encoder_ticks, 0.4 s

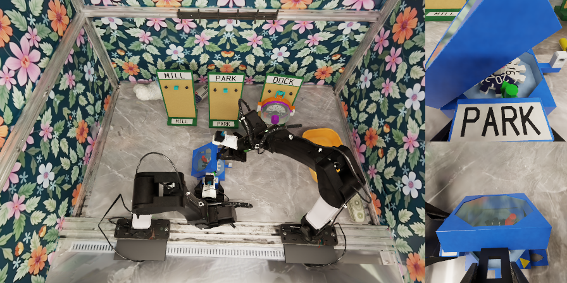R joints 38 96 65 -27 -33 -40, 265 13 133, 0 70 -72, 100 -4 -3, 30. L joints -84 106 31 4 -67 -69, 183 61 34, 93 -2 -37, -3 -100 -1, 66. Camera -187 37 990, 51 2 -86, 3 -100 0
2475,3145,2786,1737,1667,1589,30,1090,3253,2405,2091,1284,1263,66

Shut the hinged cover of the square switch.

2416,3149,2630,1874,1628,1521,27,1089,3253,2405,2089,1284,1263,25
